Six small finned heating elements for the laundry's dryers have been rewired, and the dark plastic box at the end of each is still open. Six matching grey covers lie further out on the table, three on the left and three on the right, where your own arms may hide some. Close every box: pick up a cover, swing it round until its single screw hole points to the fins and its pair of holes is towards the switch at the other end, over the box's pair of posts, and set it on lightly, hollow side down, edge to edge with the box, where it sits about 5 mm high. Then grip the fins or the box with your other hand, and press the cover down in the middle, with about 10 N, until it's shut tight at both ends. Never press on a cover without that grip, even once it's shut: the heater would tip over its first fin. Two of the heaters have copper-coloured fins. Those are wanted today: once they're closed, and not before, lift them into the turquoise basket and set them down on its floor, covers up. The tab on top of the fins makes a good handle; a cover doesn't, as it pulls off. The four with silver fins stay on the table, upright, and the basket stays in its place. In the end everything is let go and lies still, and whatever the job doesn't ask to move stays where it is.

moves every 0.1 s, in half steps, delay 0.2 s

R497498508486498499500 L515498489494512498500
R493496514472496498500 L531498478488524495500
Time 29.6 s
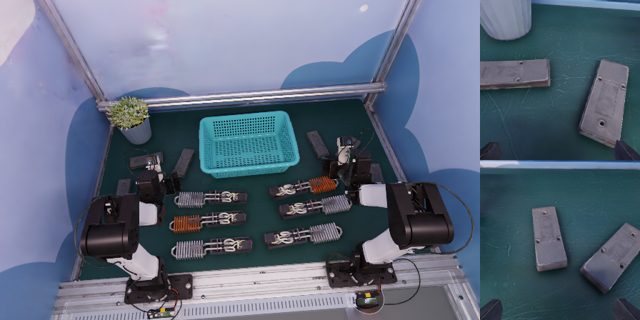C555 R576717402492552585600502508091 L422722392492545589599494512092

R490500537460492497495 L540492474486540493500
R487510553452488495495 L540486474488548495500
R485540551442486494490 L532492474486552497500
R483562539434486494492 L536494476486556499500
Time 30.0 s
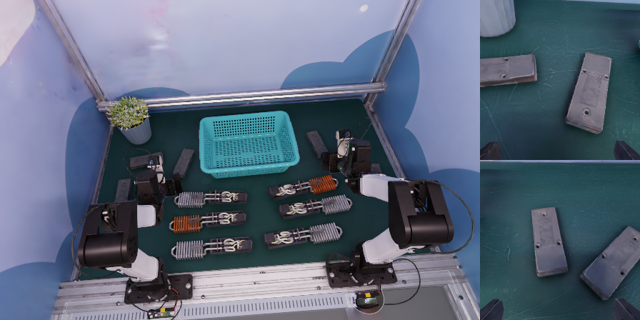C555 R576714407492560580600503509088 L426721389503549587600492502092

R482562531432484492488 L535490478488558499500
R482556529434484492492 L536490476490558501500
R476544529435484490490 L536490472490558501500
R472536524435484490494 L536490470492558501500
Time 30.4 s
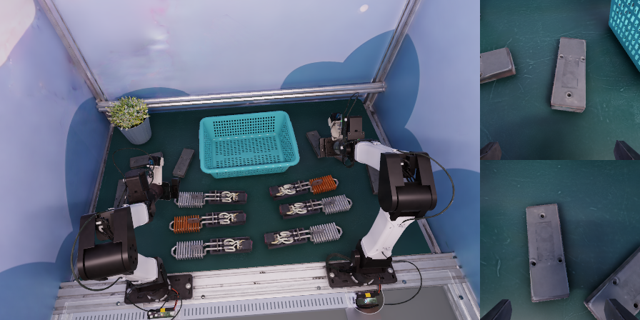C555 R575719419490579561599502513074 L428721386522555581598491480092

R472526528442484490500 L536488470492558501493
R476520531453484489500 L534490470492556503493
R485522509463488490500 L528496474492544501500
R493522486470492492500 L528504470490544501500
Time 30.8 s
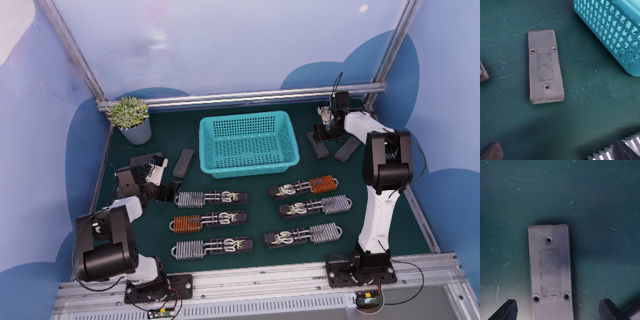C555 R571721431490591541598502519067 L432720383539559570590491457087

R498520466476494494500 L526506466488546501500
R500514472484496497500 L526502468490550501495
R499508484490498497500 L526498468492554503495
R497506490492498497500 L528500464490556503495
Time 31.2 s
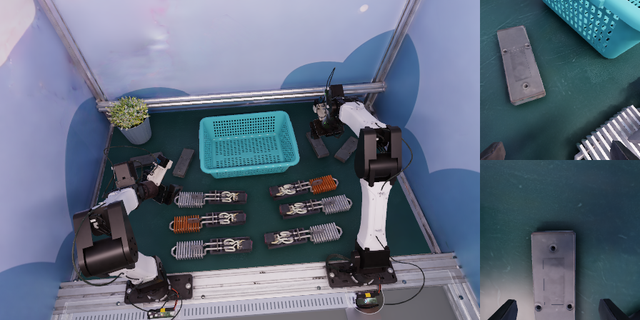C555 R569723432491595530597502522067 L434720381550564559580492440085

R499506492494498498500 L531502460490556503500
R496506496 L529502460490556503500
R496506498 L531502458492556503500
R496504500 L533500458492556503500
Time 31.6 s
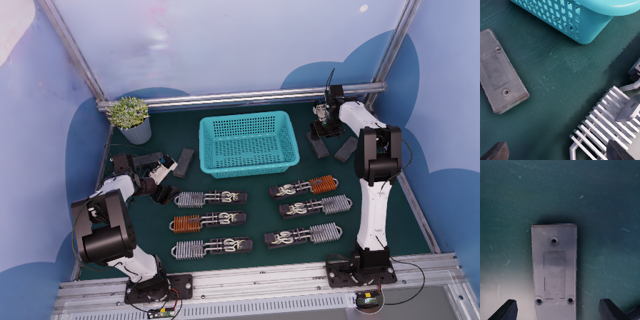C555 R570723431492596528597502523067 L436720378558569543563494423079

L533498458492556503500
L533500458492558503500
L531504458492558505500
L522504461492542503500
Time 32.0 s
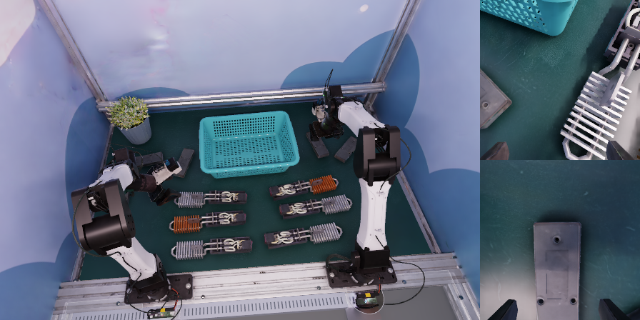C555 R569724430492596526597502523067 L438721376563573527542497410079

L522504463494542504500
L522504467496544506500
L522508473496548506500
L522510473496548506500
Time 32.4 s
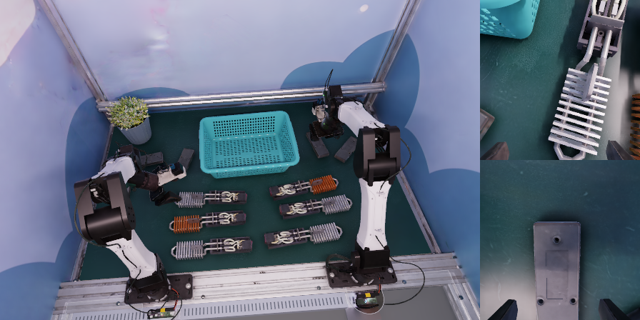C555 R569724430492596526597502523067 L440722373564576513522499402079

L516508473494538504500
L512504473492526501500
L510498475492514499500
L510496477490508497500
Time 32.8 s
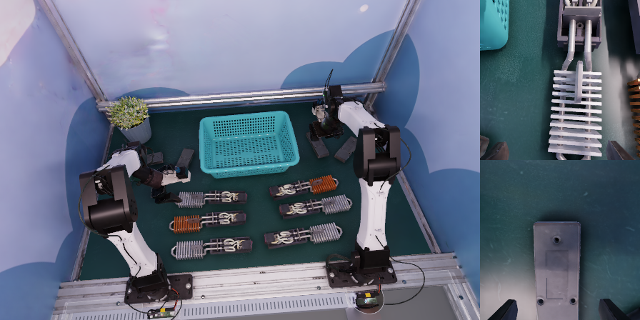C555 R569724430492596526597502523067 L442724373561579502502502400079

L509496479490506495500
L509496479490504495500
L509496483490502495500
L507496486492502496500
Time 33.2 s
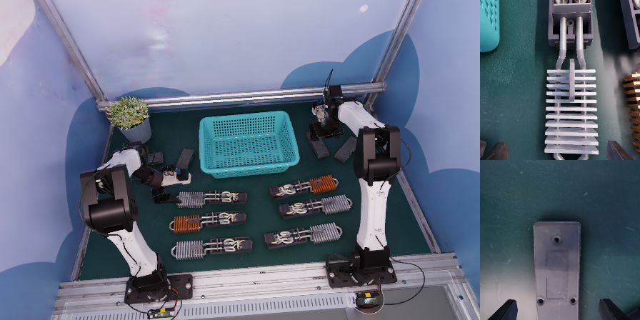C555 R569724430492596526597502523067 L442724372561579500497502400079

L506498492494500496500
L504498496
hold
hold
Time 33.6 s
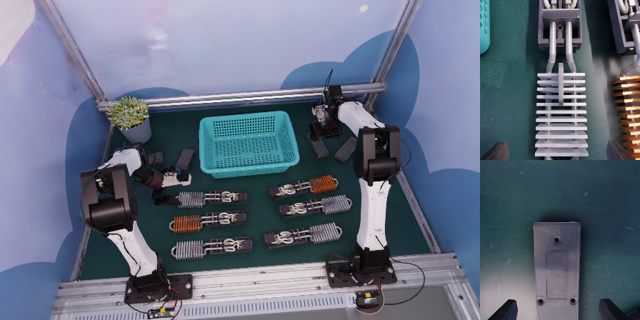C555 R569724430492596527597502523067 L443724370561579496496498400079

hold
hold
hold
hold
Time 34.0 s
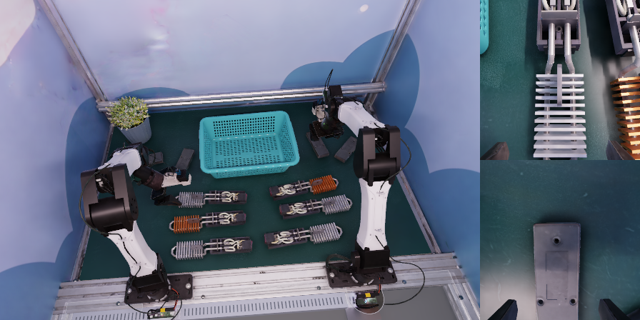C555 R569724430492596527597502523067 L443723369562578496496497400079

hold
hold
L500516502502500502500
L502530504506502502500
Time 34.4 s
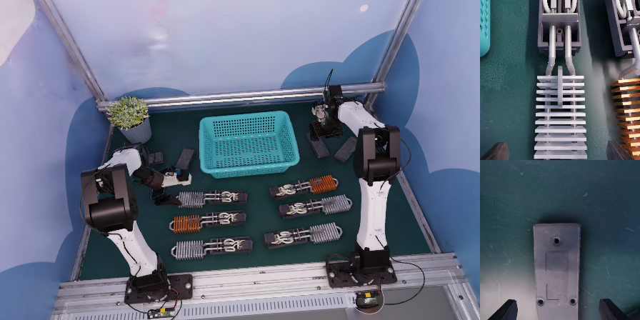C555 R569724430492596527597502523067 L444723370563578496496498400079

R500516502 L502538502
R498528504 L502538498502500502500
R498538504 L500530500
R496546498498498500500 L500522502
R497542492 L500518500
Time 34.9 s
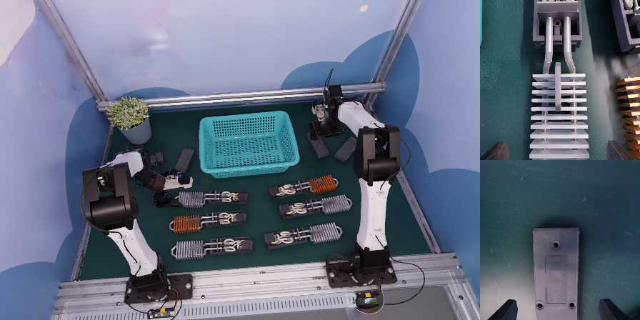C555 R569724432492595529597502523067 L444727369562578496496499400079

R497538488 L500518500500500500500
R497534490 L500522498
R499536488 L500524496
R499540486494500500500 L500524496498500502500
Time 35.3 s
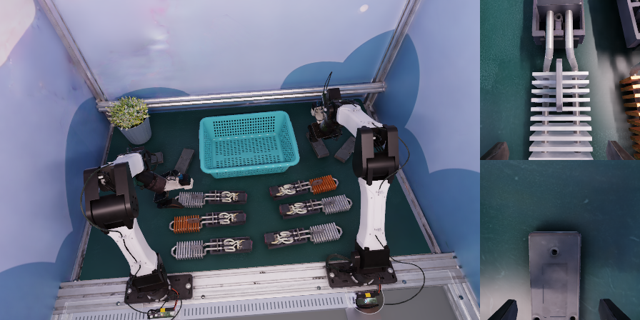C555 R569728432492595529597501523067 L444729370562578497496499400079

R497542484492500499500 L500524496
R497536486492498499500 L500518498
R499528486494498500500 L500514496
R499522486 L498510498
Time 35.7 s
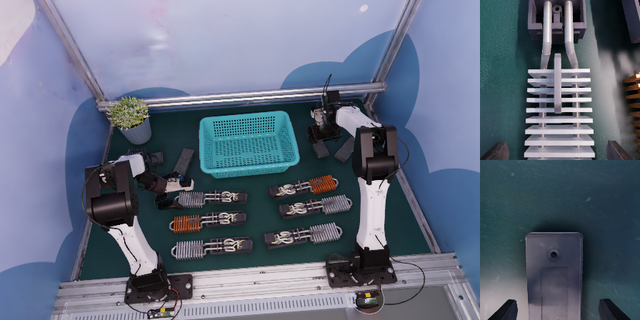C555 R569730432492595529597501523067 L444732369562578496496498400079

R499520486 L498508498
R499520486 L498508496
R499518486 L498508496
R499514488 L500508496
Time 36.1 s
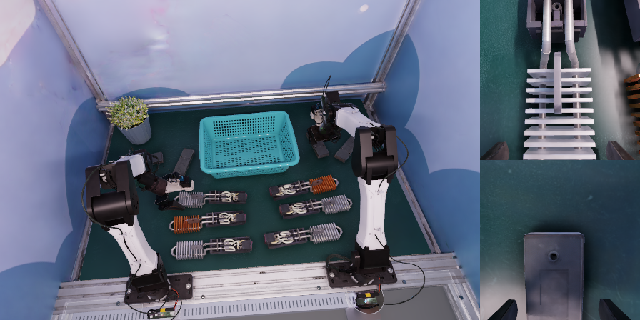C555 R569732432492595529597501523067 L444732370562578496496499400079

R499508492 L498506498
R498506496 L498504500
R498504498
hold
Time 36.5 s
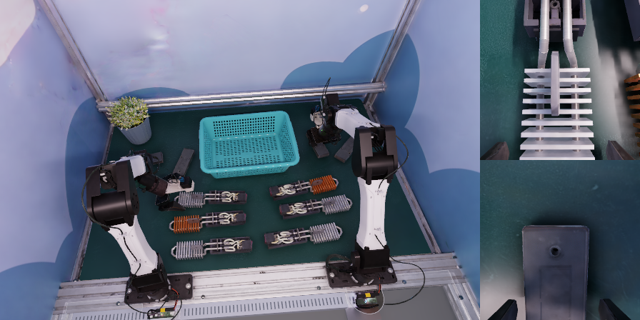C555 R569733431492596527597502524067 L444733369562578496496498400079

hold
hold
hold
R500502498498502500463 L500502500500500500460
R500502498500502500463 L500500500500500500460
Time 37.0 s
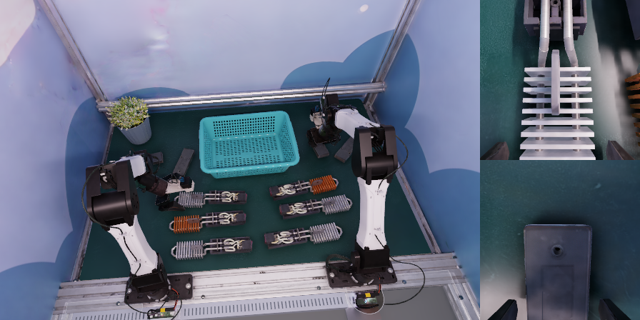C555 R569733430492596527597502524067 L444733369562578496496498400079

R500500500500500500480 L500500500500500500476
R500500500500500500486 L500500500500500500485
R500500500500500500486 L500500500500500500485
R500500500500500500486 L500500500500500500485
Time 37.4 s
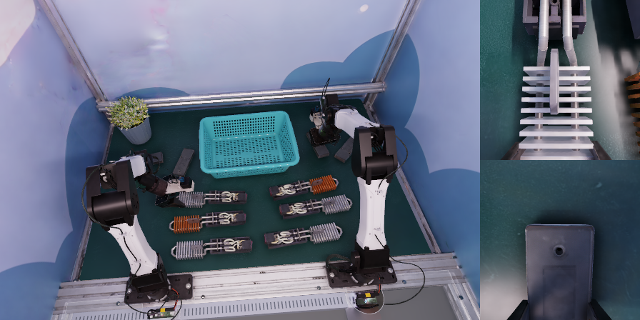C555 R569734430492596527597502524045 L444733369562578496496498400052

R505476484496500500490
R508454468494500500490
R505428456492500499490
R501402446494500500490
R499388450
R487380453504494500490
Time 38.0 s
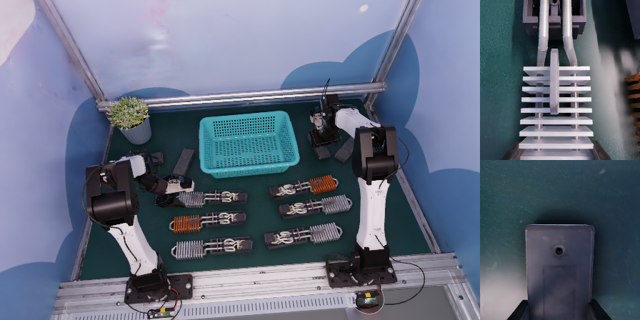C555 R569733428492597524597502524045 L444733369562578496496498400052

R477386450502488502490
R471392446500482502490
R466396444500476502490
R461392445504472502490
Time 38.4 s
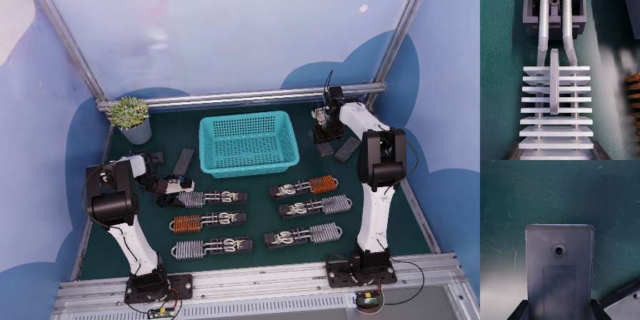C555 R567718421492597522596502527045 L444733369562578496496498400052

R457386451506470504490
R449386453510470505490
R445390450510470505490
R445398446510470505490
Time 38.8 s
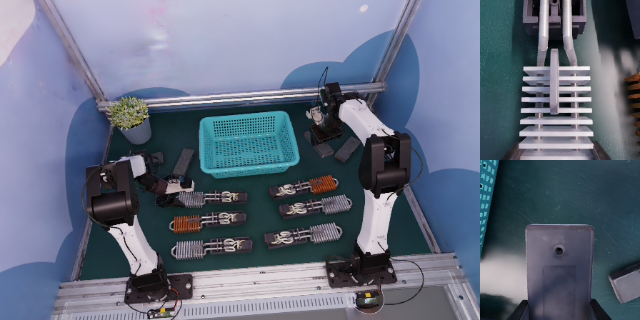C555 R562709413490598519592502539045 L444733369562578496496498400052

R439408444510468507490
R435418444510468507490
R433424444510470507490
R430440441510470507490
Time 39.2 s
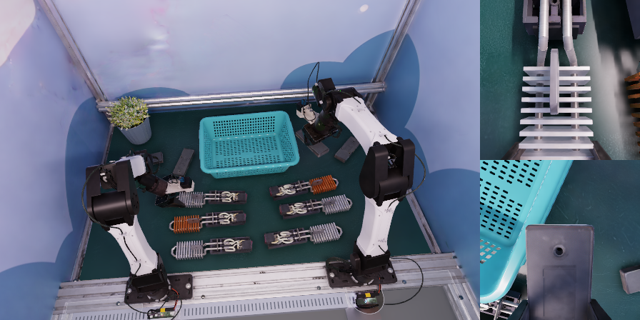C555 R553699405486597519585502552045 L444733369562578496496498400052

R430454437510472507490
R434464438508472506490
R432472440508472506490
R429476445508472506490
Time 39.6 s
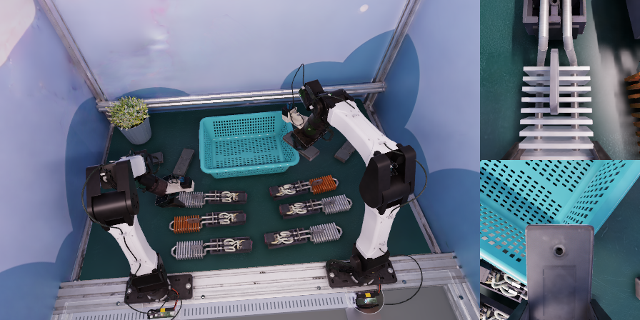C555 R542695396483597518576501565045 L444733369562578496496498400052

R429480445507472508490
R429480445507472508490
R431480446509474509490
R429478445509474509490
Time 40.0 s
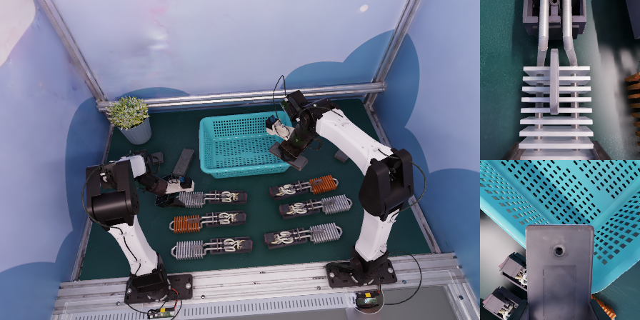C555 R532696388481597515566502575045 L444733369562578496496498400052

R427478447507474508490
R427478451507474508490
R429482451505474508490
R427486455505474508490
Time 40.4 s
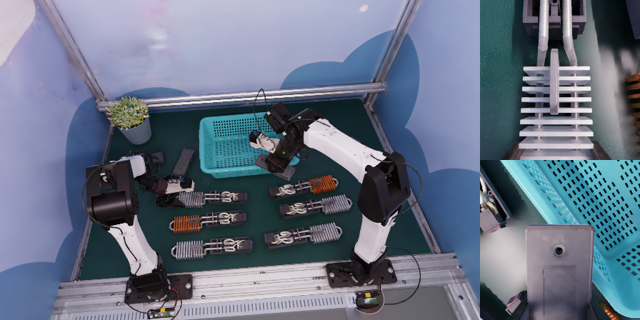C555 R519698377479597511553502585045 L444733369562578496496498400052

R422492461504474506490
R418498465502474506490
R411500478502474506490
R407494488503474510490
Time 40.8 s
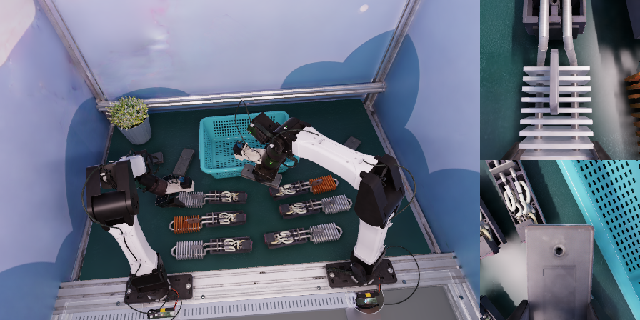C555 R508699369476597509540501592045 L444733369562578496496498400052

R404490496503472512490
R430484500503480510490
R438500498503478510490
R446514497501478508490
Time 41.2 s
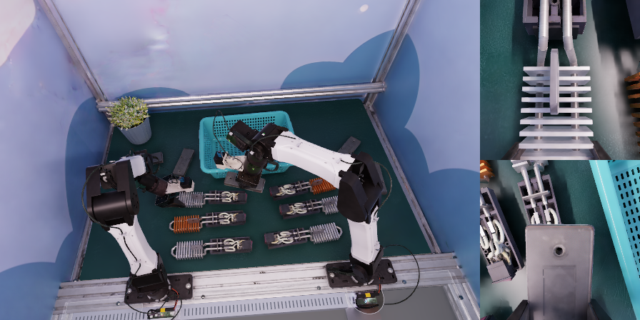C555 R495703366475597506527501596045 L444733369562578496496498400052

R442524498501476508490
R444520500501478508490
R456512501503482510490
R466504502503484510490
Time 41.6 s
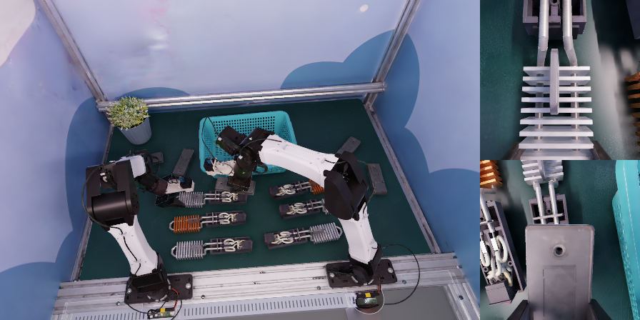C555 R489708366475597503519502598045 L444733369562578496496498400052

R474500502503486510490
R478506499501488508490
R482510497500490506490
R486512495498490504490
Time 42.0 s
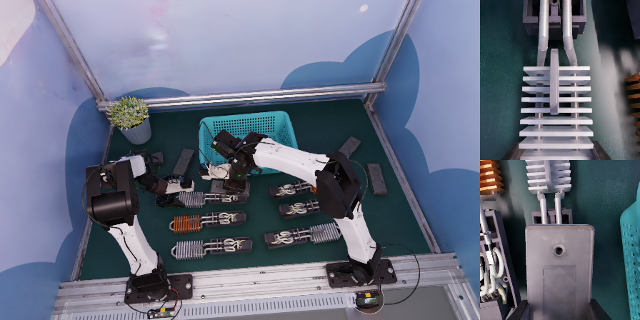C555 R485712366474596503512501599045 L444733369562578496496498400052

R488512493498492504490
R490514493498492504490
R490510493498492504490
R490504493498494504490
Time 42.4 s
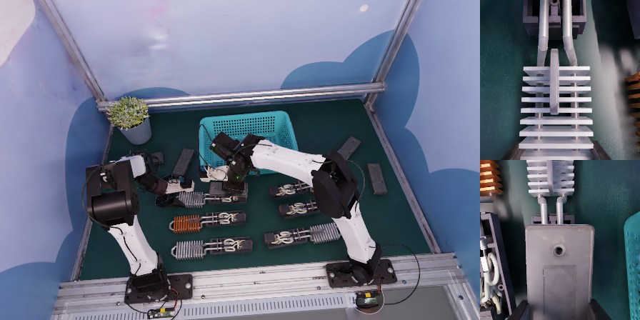C555 R484715366473596502508500600045 L444733369562578496496498400052

R490498495498494504490
R492496494498496504490
R492494496498496504490
R492494496498496504490
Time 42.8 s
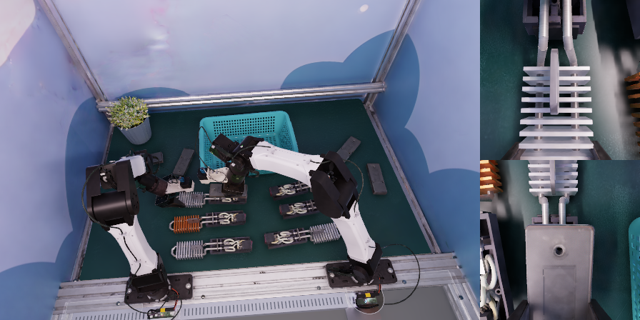C555 R483717366473596502506500600045 L444733369562578496496498400052

R494494496
R496494498
R496494500
R498494500
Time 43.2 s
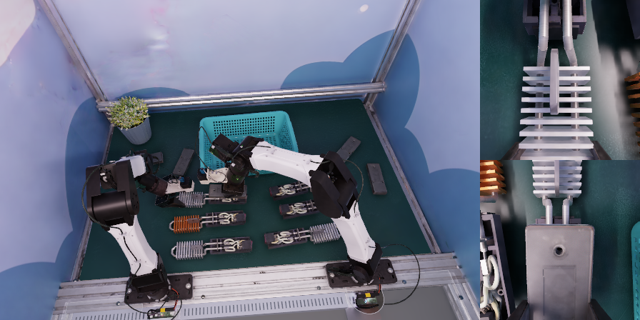C555 R483717366473596500505501600045 L444733369562578496496498400052

R498494502
R498494502
R498496502
R500496502
hold
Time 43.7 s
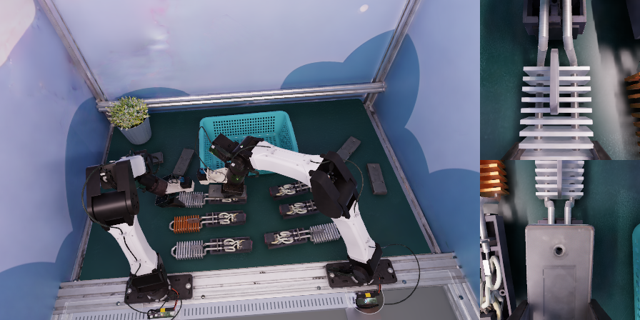C555 R483717365472596500504501600045 L444733369562578496496498400052

hold
R496504500
R492508501502500502490
R488514501
R488514501
R494520502
R498522502
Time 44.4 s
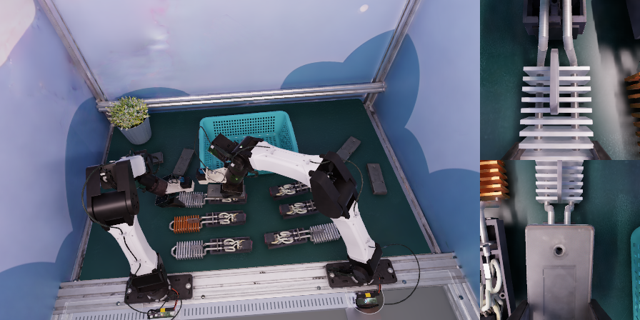C555 R481717365471596500504501600045 L444733369562578496496498400052

R500522502
R504522500
R506522498
R506518498
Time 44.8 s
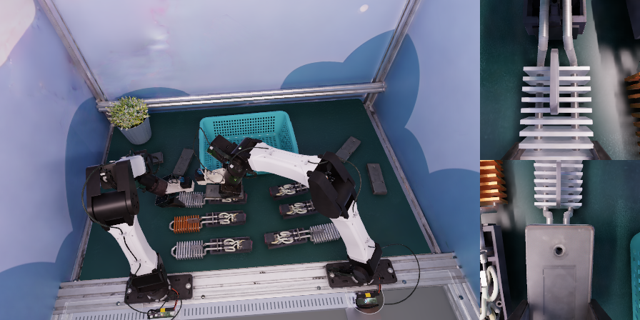C555 R480718366470595501503500600045 L444733369562578496496498400052

R508518497
R508518497
R508518497
R506512498
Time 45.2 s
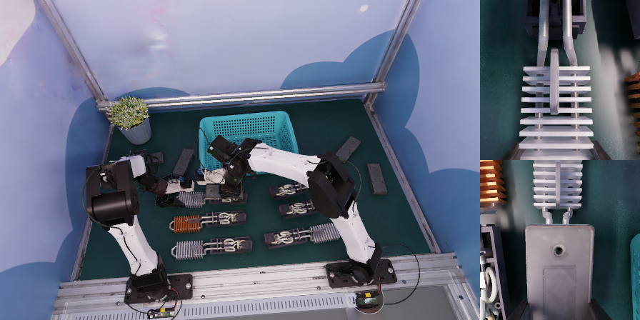C555 R480718366470595501503500600045 L444733369562578496496498400052

R502508500
R502504502
hold
hold
